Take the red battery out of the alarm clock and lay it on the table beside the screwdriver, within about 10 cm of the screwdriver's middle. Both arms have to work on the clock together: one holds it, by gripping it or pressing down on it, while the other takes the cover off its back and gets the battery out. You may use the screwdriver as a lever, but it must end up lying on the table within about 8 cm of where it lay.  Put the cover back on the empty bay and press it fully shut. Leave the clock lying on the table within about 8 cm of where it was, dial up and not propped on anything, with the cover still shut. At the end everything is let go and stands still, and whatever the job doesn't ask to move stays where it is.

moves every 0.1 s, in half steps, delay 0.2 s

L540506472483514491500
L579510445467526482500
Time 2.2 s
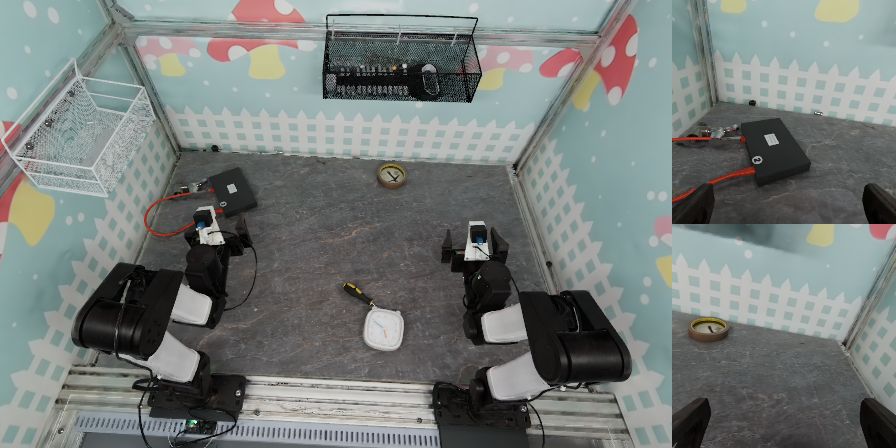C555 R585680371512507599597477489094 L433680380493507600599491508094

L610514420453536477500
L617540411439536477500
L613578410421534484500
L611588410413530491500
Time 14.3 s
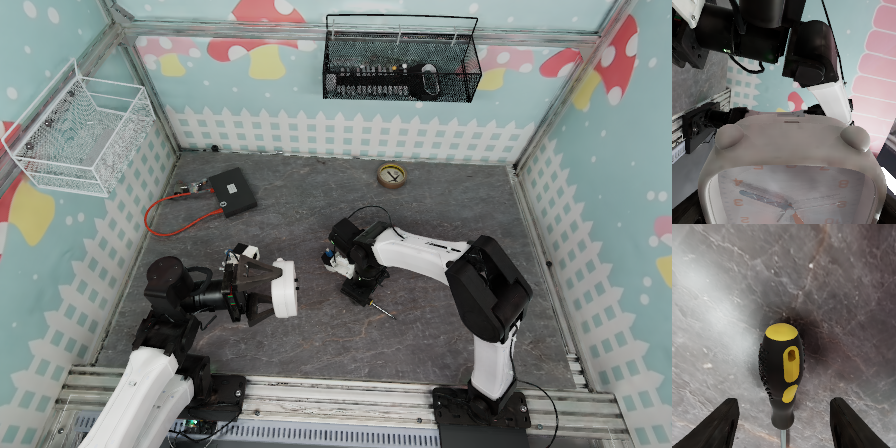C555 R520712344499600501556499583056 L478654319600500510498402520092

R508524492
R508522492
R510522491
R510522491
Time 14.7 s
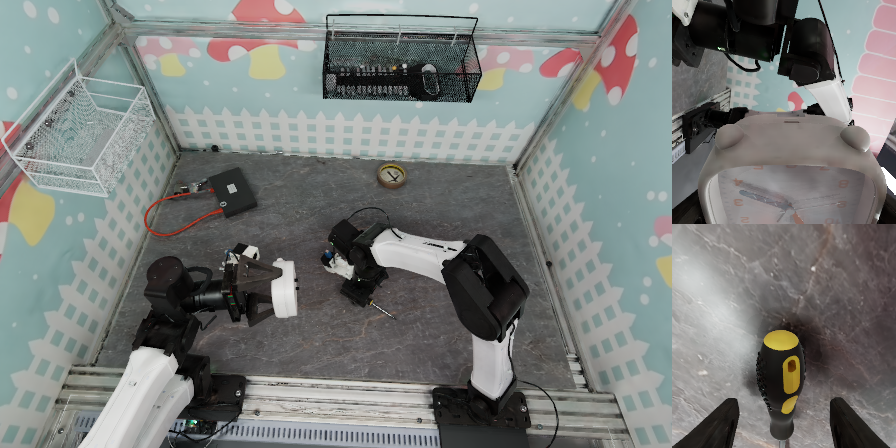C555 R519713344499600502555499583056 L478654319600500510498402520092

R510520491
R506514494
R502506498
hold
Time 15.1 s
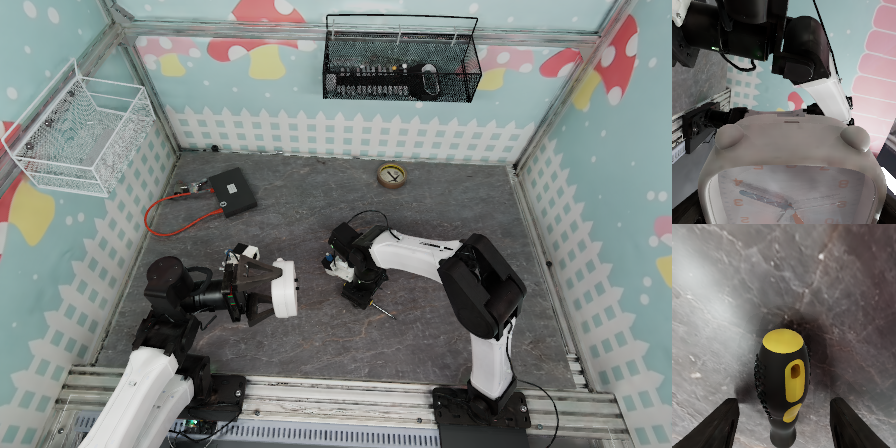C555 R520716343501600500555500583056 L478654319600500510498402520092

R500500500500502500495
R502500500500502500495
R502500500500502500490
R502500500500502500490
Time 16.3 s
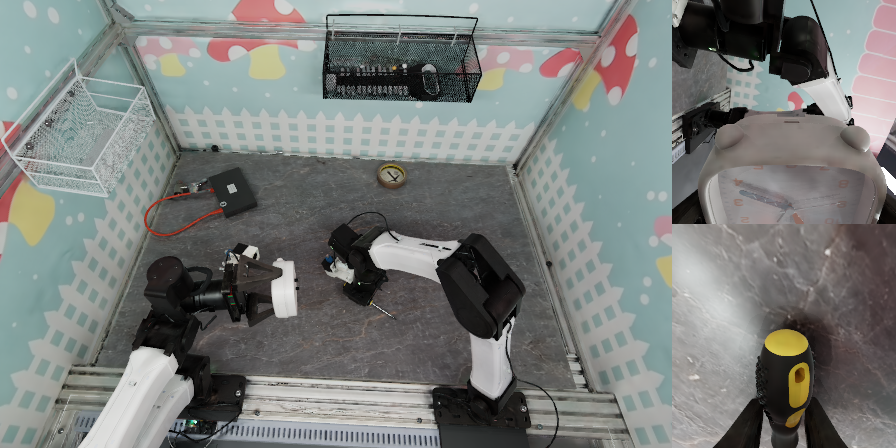C555 R520716342501600499555500584022 L478654319600500510498402520092

R500498502500500500490
R500498502500500502495
R500498500500500502495
R500492500500496500495
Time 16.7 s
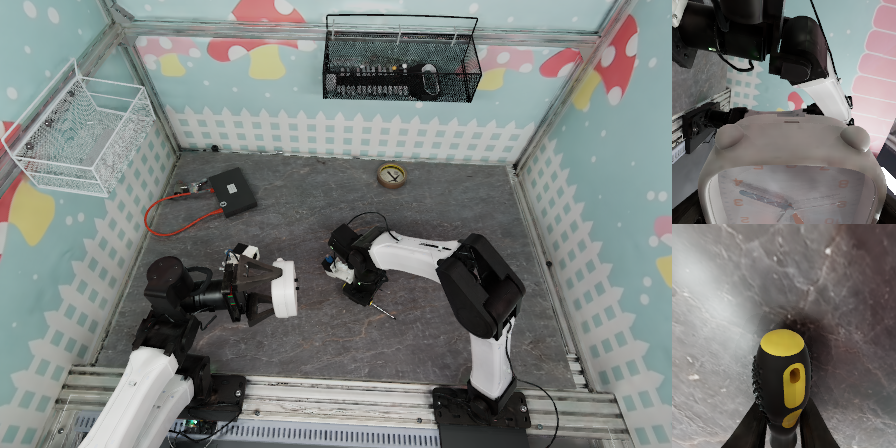C555 R520716342501600499555500584019 L478654319600500510498402520092

R500486498502492500505
R498484494502474500500
R493484490500456500500
R491484486500438500500
R489484485500428502500
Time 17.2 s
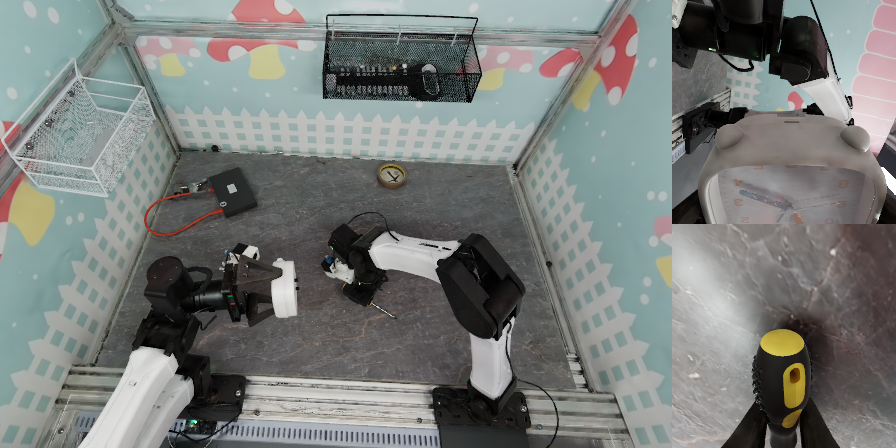C555 R520716342501600499549500587019 L478654319600500510498402520092

R487484485502422502500
R487484483502418502500
R487484481502416502500
R489484481500416502500
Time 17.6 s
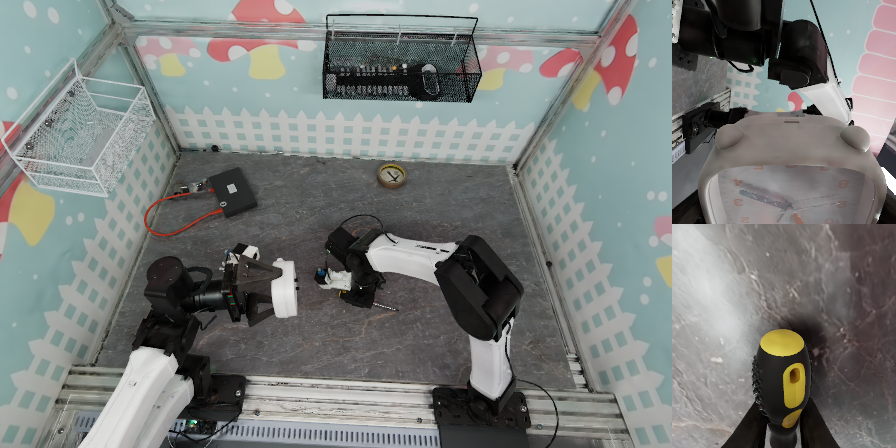C555 R519716340502600499517500599019 L478654319600500510498402520092

R489484483502416502500
R489484483502414502500
R489484483502414502500
R487484483500414502500
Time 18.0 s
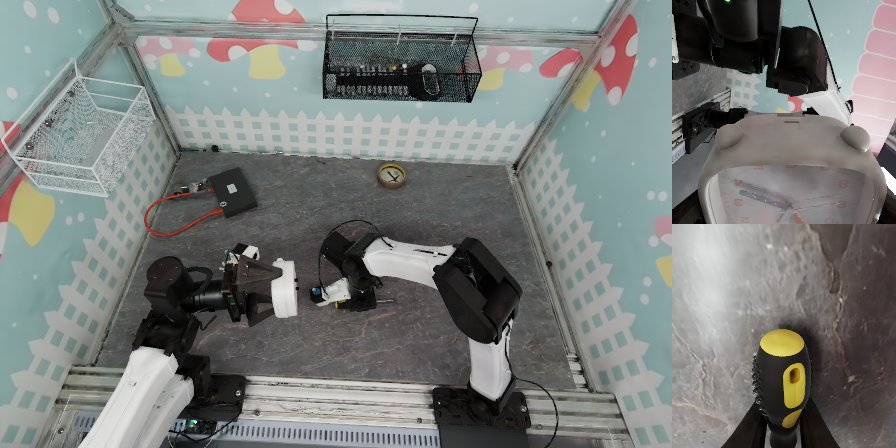C555 R517716338502600500483501599019 L478654319600500510498402520092

R487484485500416502500
R487484485502416502500
R489484483500416502500
R489484483500416502500
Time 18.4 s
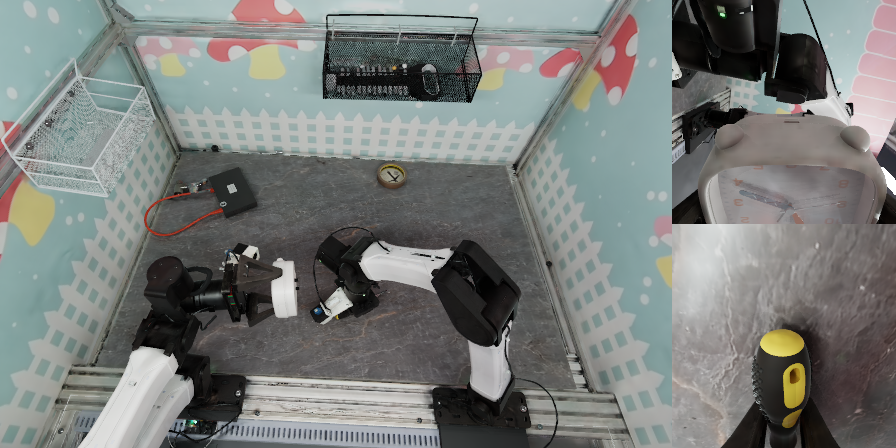C555 R515716335502600500446501584019 L478654319600500510498402520092

R491486484500424502500
R491490486500434502500
R493494490500452502500
R496500492500468504500
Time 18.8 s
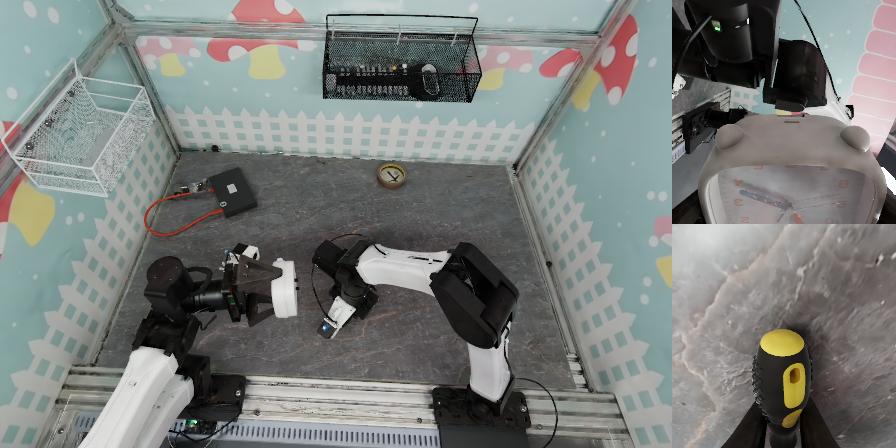C555 R514716333502600500420502559019 L478654319600500510498402520092

R498500494500480502500
R498498494500488502500
R500498494500492502500
R500498494500494502500
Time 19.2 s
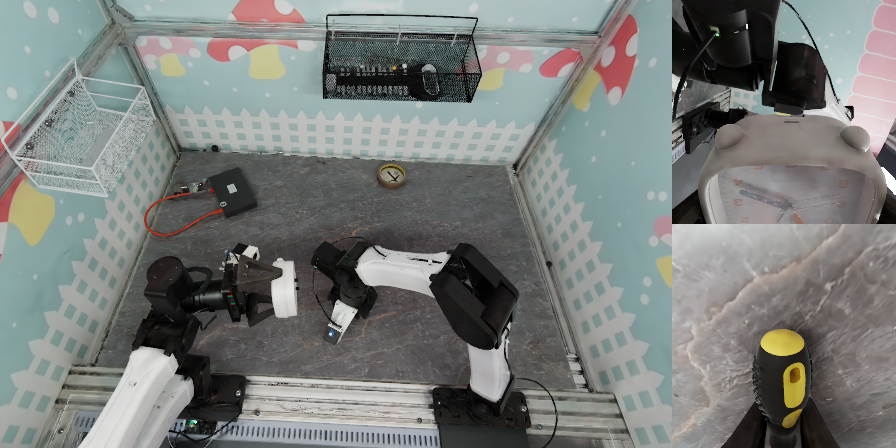C555 R513716333501600500412501547019 L478654319600500510498402520092

R500498494500494502500
R500498494
R500498494
R502498494
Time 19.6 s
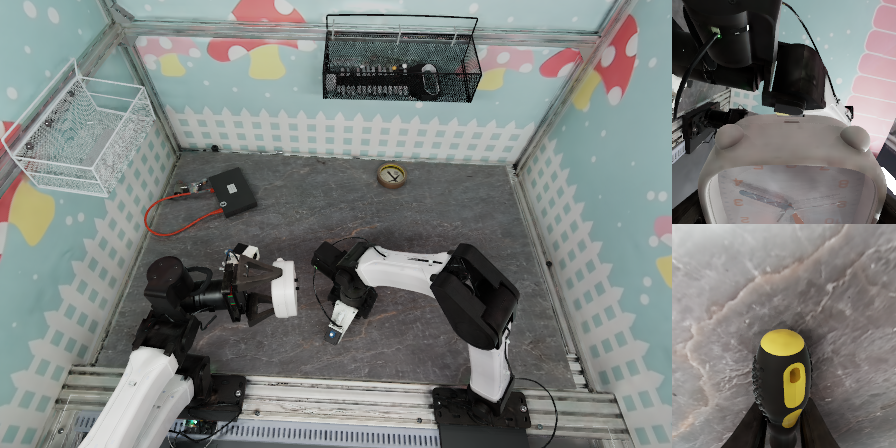C555 R513716333501600501411500545019 L478654319600500510498402520092

R502498494
R502500494
R502498496
hold
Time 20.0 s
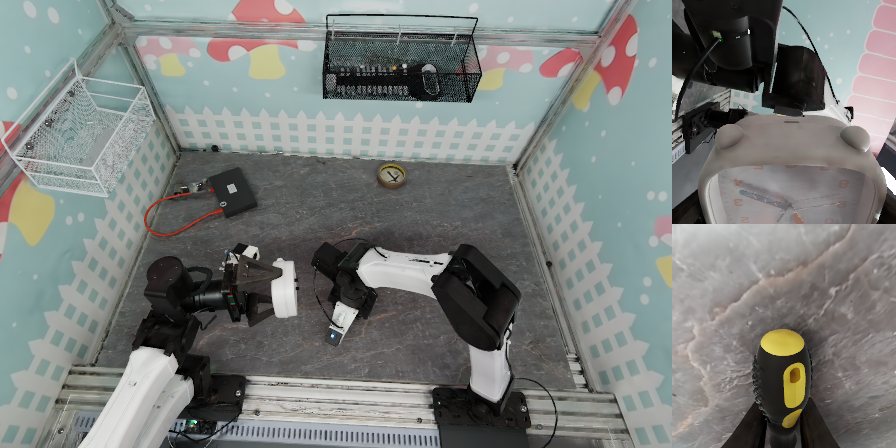C555 R513716333500600501410500544019 L478654319600500510498402520092

hold
R502500498498500500531
R502498498498500500531
R500498498498500500519
hold
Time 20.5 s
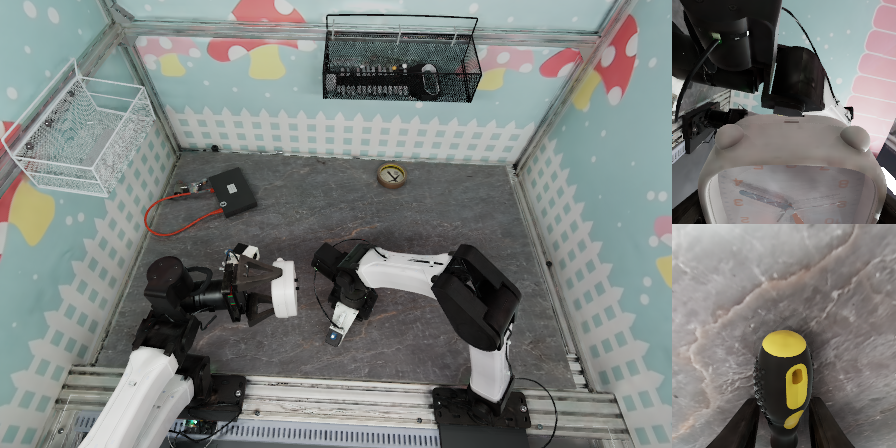C555 R513717332500600501410500544049 L478654319600500510498402520092

hold
R498498504
R498476504
R498456504
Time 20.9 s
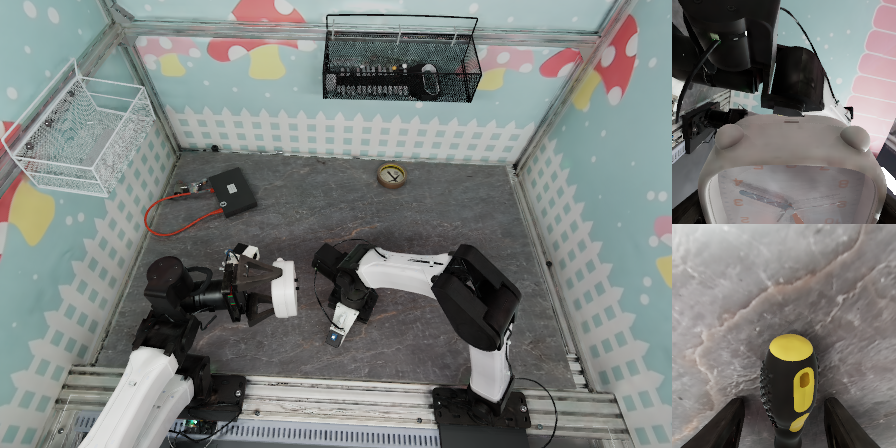C555 R513717332501600500410501544049 L478654319600500510498402520092

R496436506
R494424508
R502432502501524518540
R512444495498546532540
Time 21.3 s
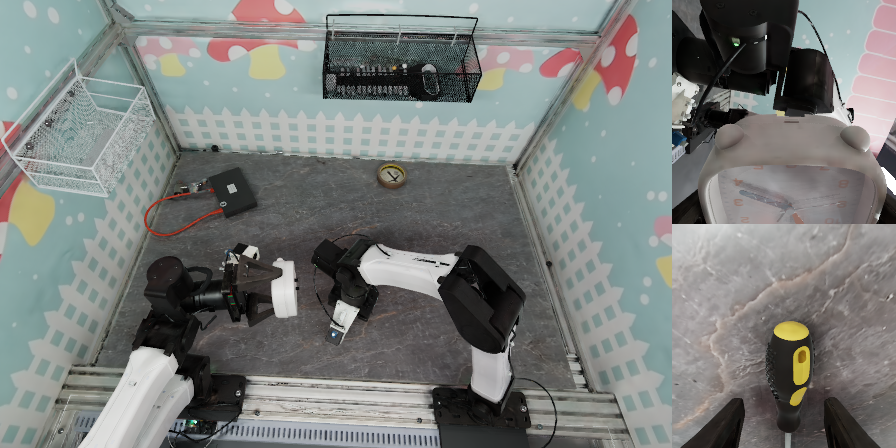C555 R513711332500600500410500544049 L478654319600500510498402520092

R517452489492564544526
R512456497491574555506
R498456504489576561500
R492454504488574565500
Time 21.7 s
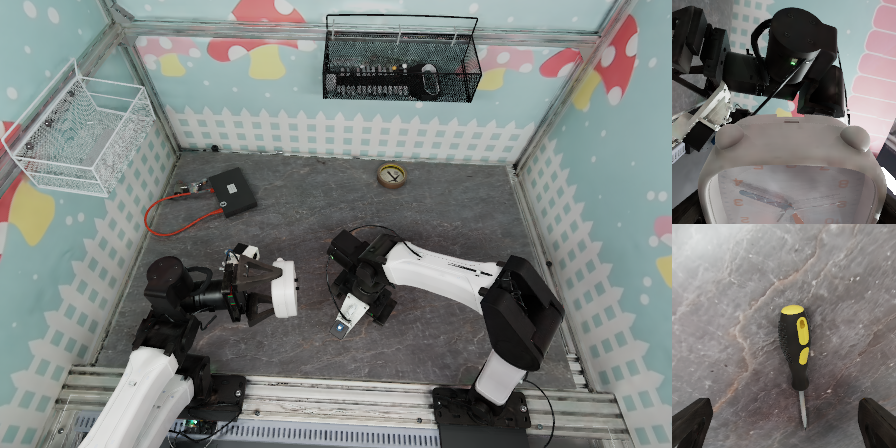C555 R517701330486599500420489560092 L478654319600500510498402520092

R486448507486572569500
R486444509484572573500
R486440509480568577500 L520492505500504500490
R487434511478564579500 L543486512500510498490
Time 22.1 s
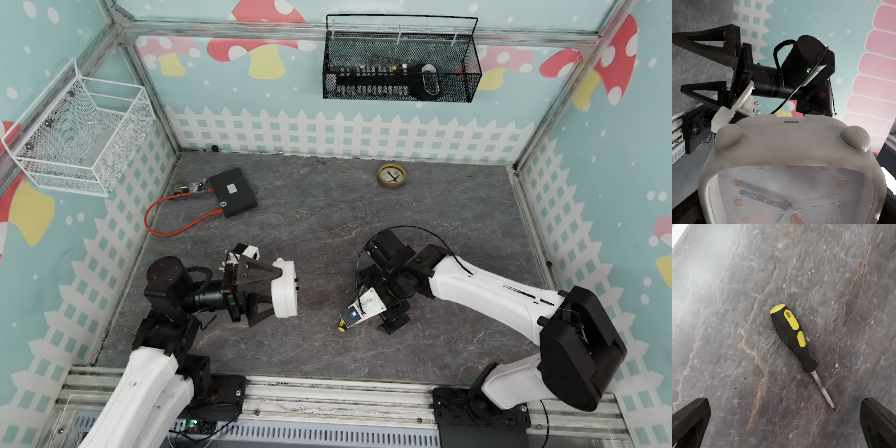C555 R521694327457590505457474586094 L478654319600500510498402520092

R487426511477558583500 L559480519500512498490
R489418511475552586500 L562476527502508498490
R492410508473546590500 L560470531508504498490
R496404506471538592500 L560464529510504495490
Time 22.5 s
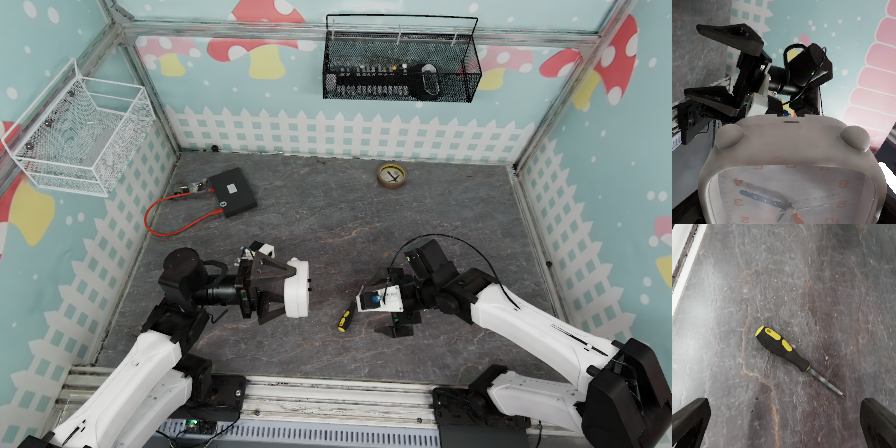C555 R524687325431571515496476597094 L487653320600501499502403524092

R502392502469528594500 L560466529510506495490
R508382500469518596500 L560466527508506496490
R514370493467502592500 L559466525508508496490
R517362485469490588500 L559468521508508496490
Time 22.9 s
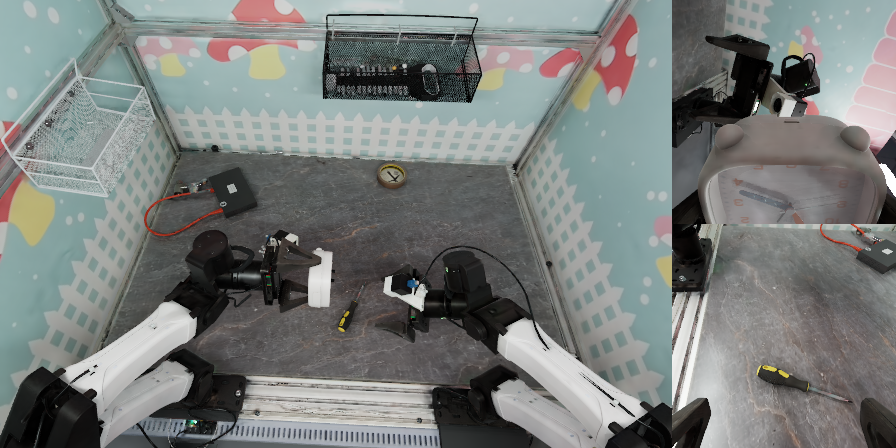C555 R527677325412540524524497597094 L497650324600502493503403524092

R501376484476480569500 L549474515506506496490
R483394481485476551500 L539480512506504496490
R457422488494480530500 L524486507
R442448499501488518500 L518490505
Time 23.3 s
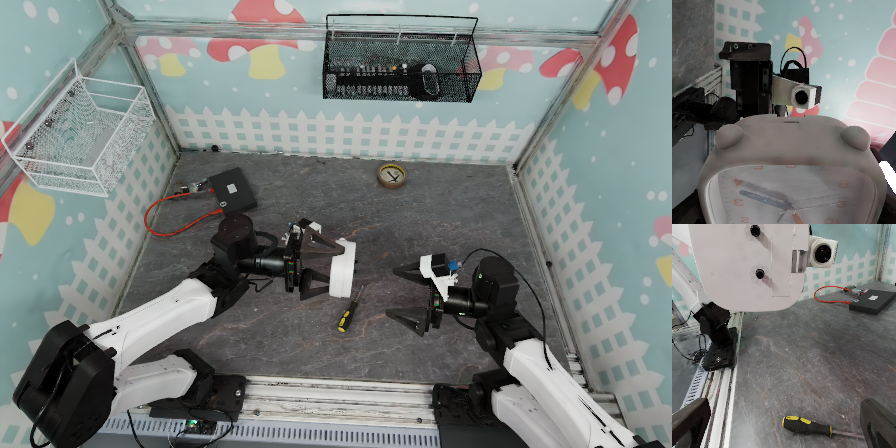C555 R530664324403512520522519596094 L505647327599501488504403523092

R456466506505498512500 L510492503
R481466521509508510500 L506494504
R497464526513512509500 L502494504
R501466522513510509500 L500494502
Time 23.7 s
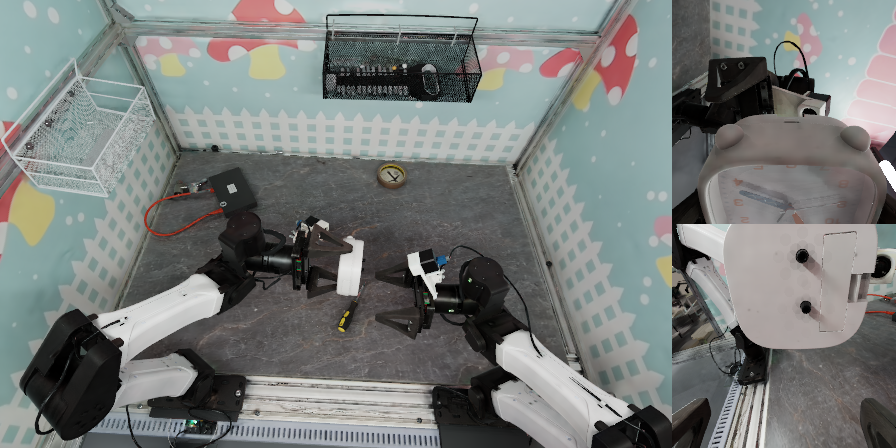C555 R522660321400506508509528595094 L508646327599501487504402522092

R501470518512508507500 L500494502
R501472518512508507500 L500494502
R501476516510506505500 L500496502
R501480512508504504500
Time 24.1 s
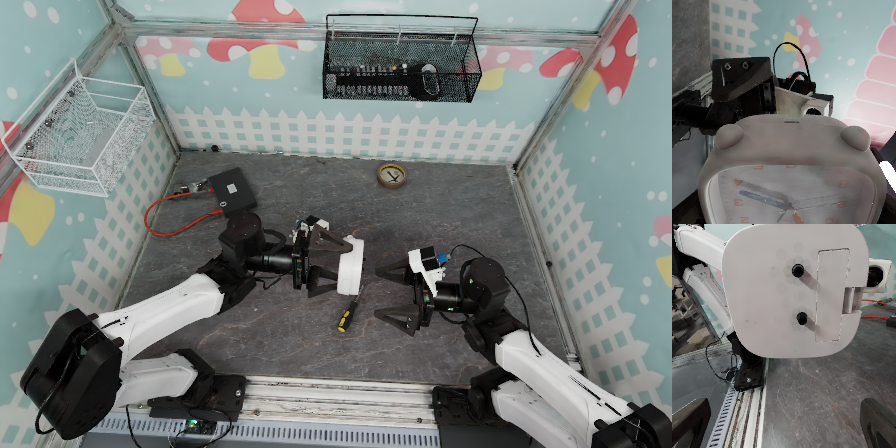C555 R522658322401504510511527596094 L508646327599501488503402521092

R500486508506502502500
R500490504
hold
hold
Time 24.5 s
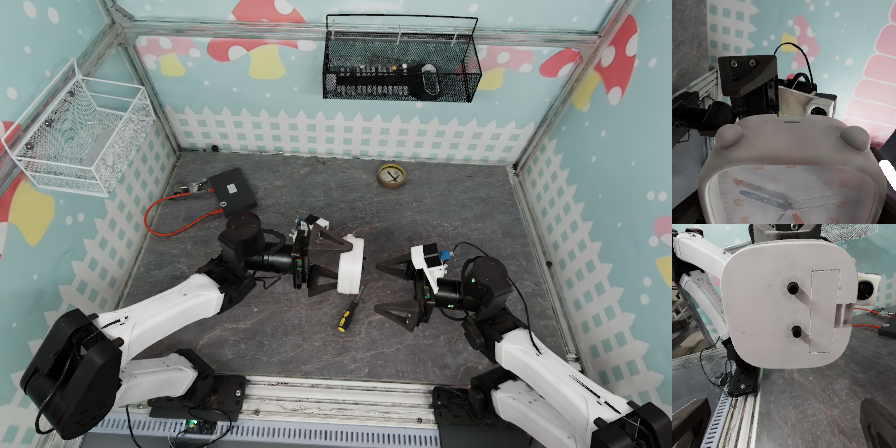C555 R522656323401501512512523596094 L508646328599500488502402520092

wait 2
R492502502502500500500
R482502505504498500500
R476500507
R472494508508496502500
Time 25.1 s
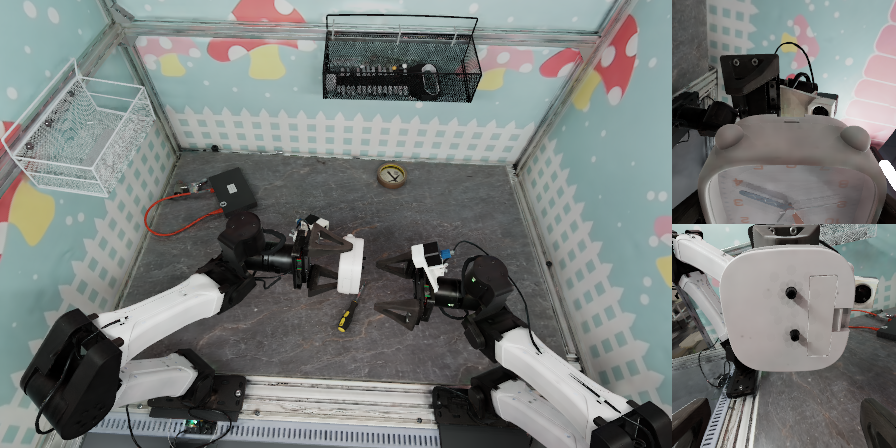C555 R521656324401502513513524596094 L508646328599500488502402520092

R470492506510498501500
R468492506510498501500
R464494502510500501500
R464494504508500502500
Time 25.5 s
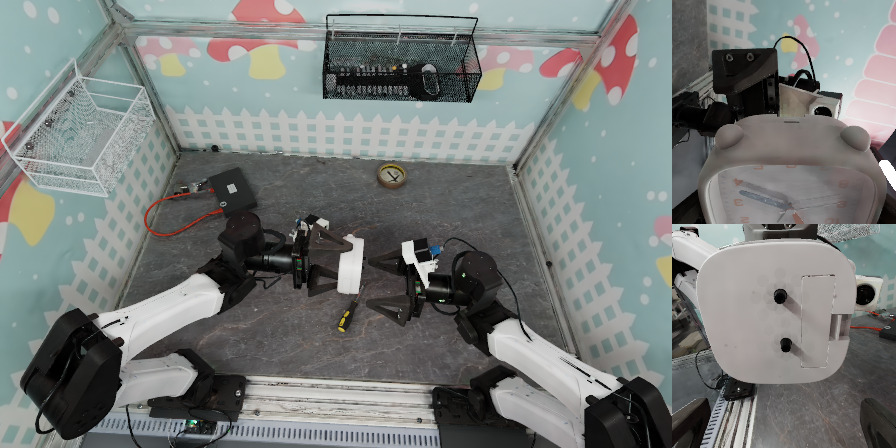C555 R517656326401502511511523597094 L508646328599500488502402521092

R470490504506502502500
R478486507506502502500
R488474507506502502500
R492468506
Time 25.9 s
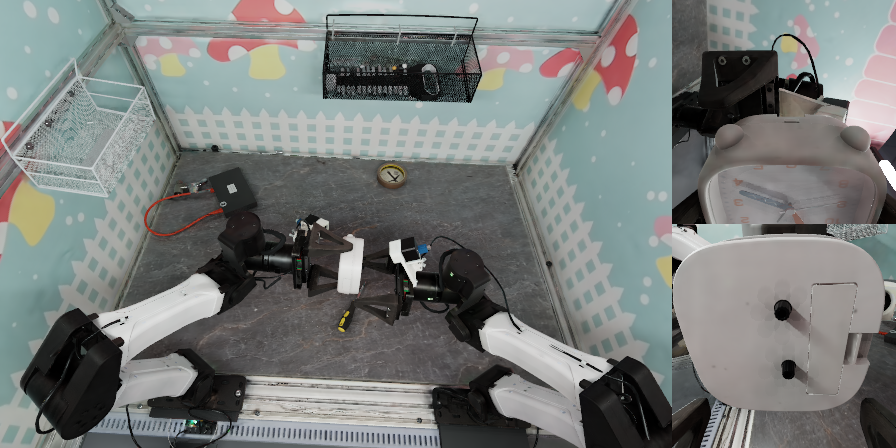C555 R512655326401502511511522597094 L508646328599500488502402521092

R496464504
R498464500
R500466500
R502472498
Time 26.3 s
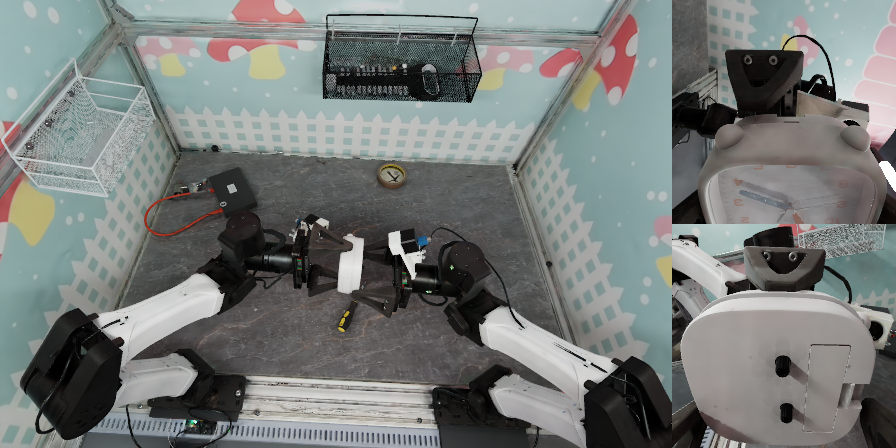C555 R511650328401500511511519598094 L508646328599500489502402521092

R502488498
R502502496
R502508494
R502508492
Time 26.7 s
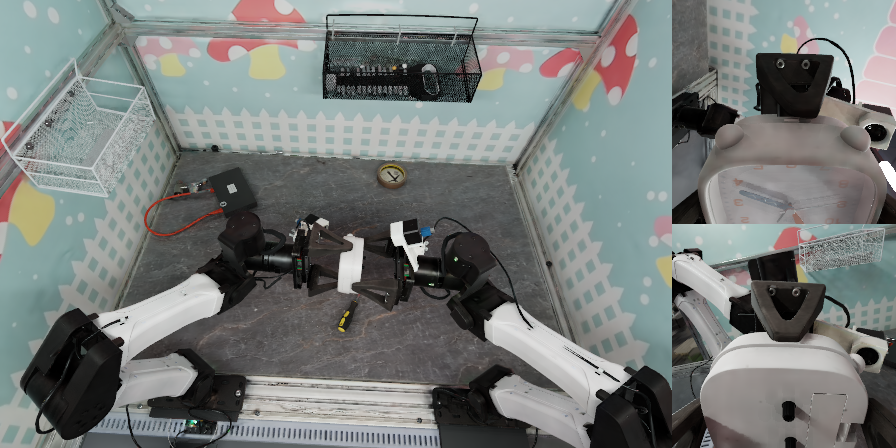C555 R511644329401500511511518598094 L508646328599500489502402521092

R502504492
R502504492
R500502494
R500502496
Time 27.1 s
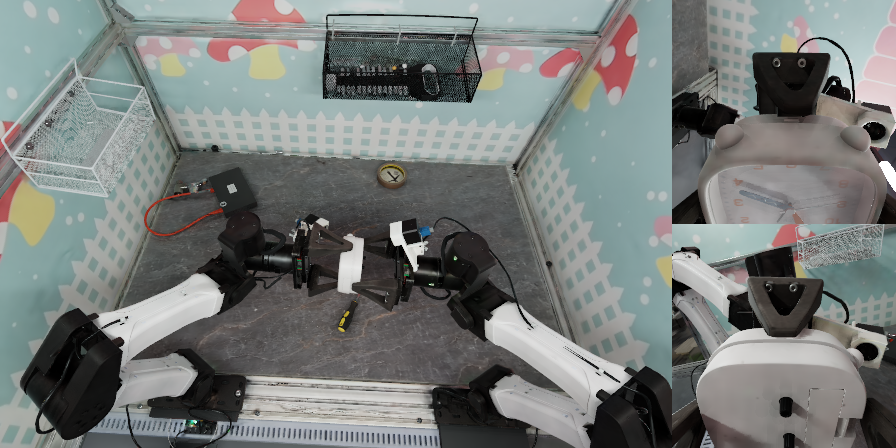C555 R511645329401501512511520597094 L508646328599500489502402521092

R500502496
hold
hold
hold
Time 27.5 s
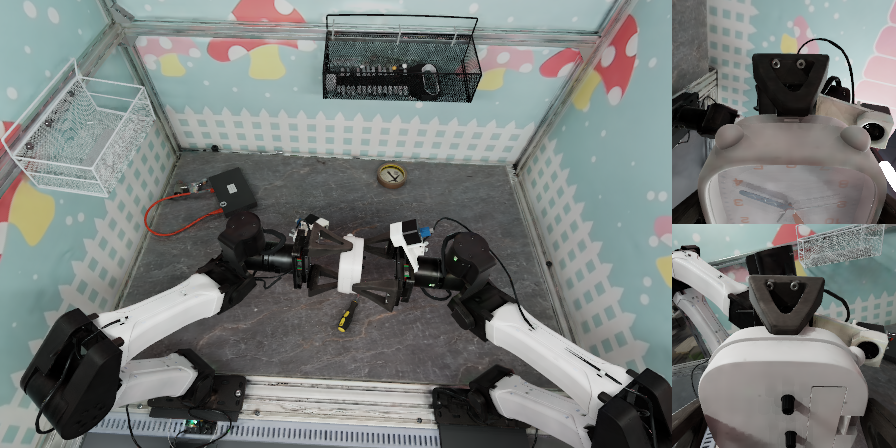C555 R511645328401501512512520597094 L508646328599500489502402521092

hold
hold
R500502500500500500460
R500502500500500500460
R500502500500500500460
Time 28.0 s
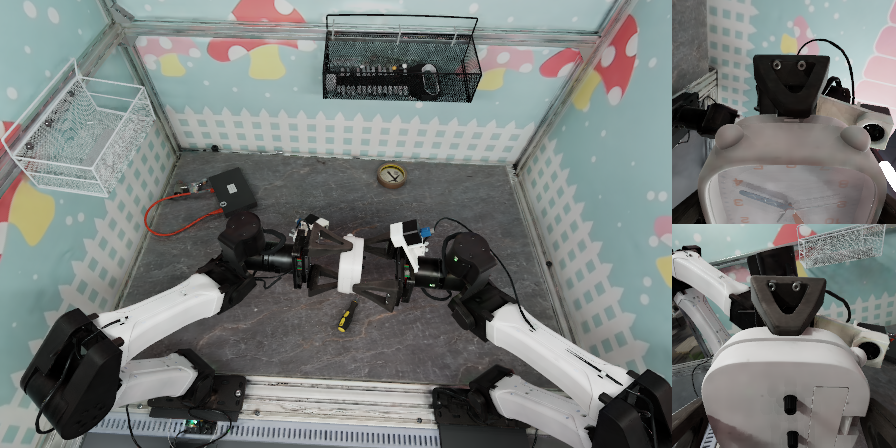C555 R511645328401501512512519597089 L508646328599500488502402521092

R500502500500500500460
R500502500500500500460
hold
hold
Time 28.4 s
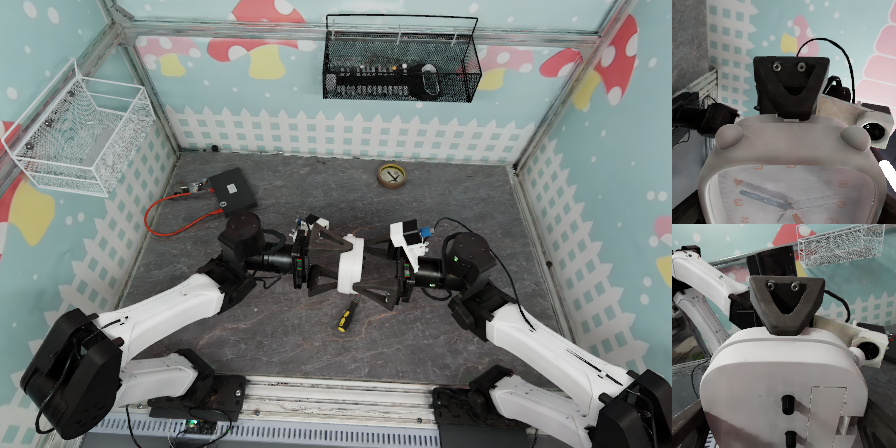C555 R511645328401501511511519597089 L508646328599500488502402521092

L500500500500500500514
hold
hold
hold
hold
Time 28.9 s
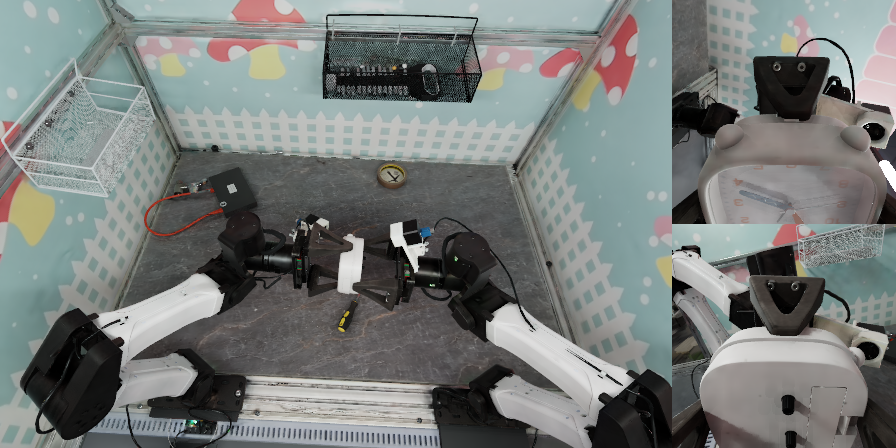C555 R511645328401501511511519597089 L508646328599500488502402521093

hold
R514504501496502500490 L484500501
R528508502494504498490 L468500504
R537524512479512491490 L456500502
R539538520463520486490 L448500499
R536554528449528479490 L452512495498502502500
R536562536441534475490 L460530494494504506500
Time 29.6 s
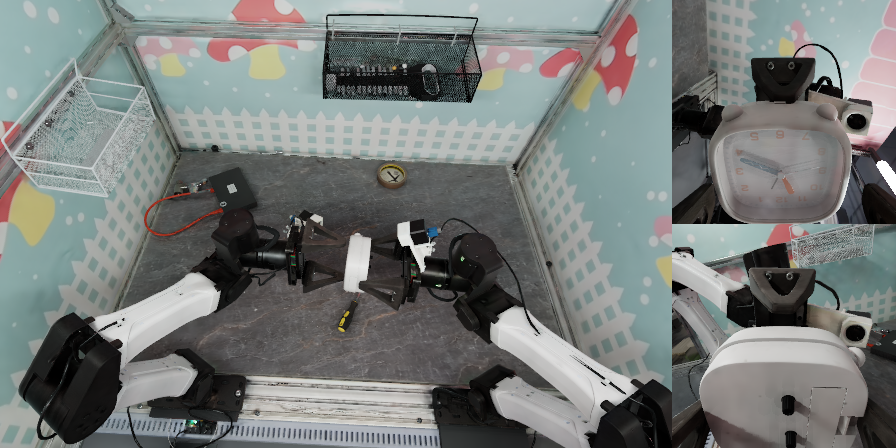C555 R516647330401504516517524596089 L504643330600499491500402518093

R537564546436540472490 L478550505493502510500
R539558552436544470490 L493564514493498514500
R539552554440544467490 L507576524495496518500
R541558552440546465490 L514584533495494522500
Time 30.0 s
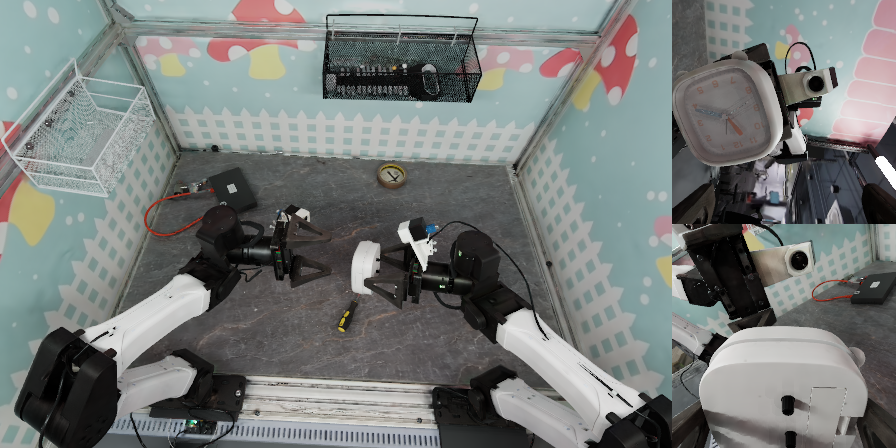C555 R520657334406521526533544583089 L500644332600499492500401516093

R543564550440546461490 L516580539499492524500
R545564548442546459490 L518570543503490524500
R547562549443544455490 L518568543505490524460
R549560547447544455490 L518572541505492526460
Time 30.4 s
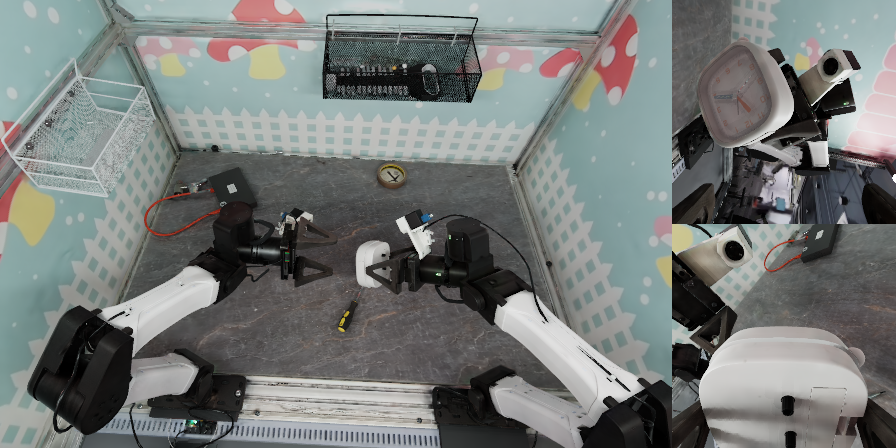C555 R525667341419547534558558558089 L502654337600508494509402517093

R551562545449542451490 L518576539506494528460
R554562541449542449490 L518574537506496530460
R554562541451540447490 L518574537506498532461
R554560537451538445490 L516576535506500532480
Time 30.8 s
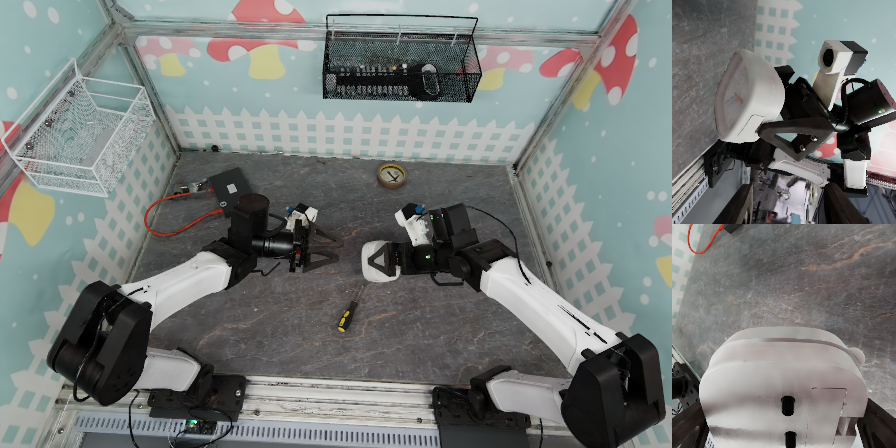C555 R532679350443576530582551526089 L506662346598520500520403512026

R556560535453536443490 L514580533506502534500
R558560533452534439490 L514584531504504536500
R555564525454530438490 L514582529504508536500
R555566519456526438490 L512582527502510536500
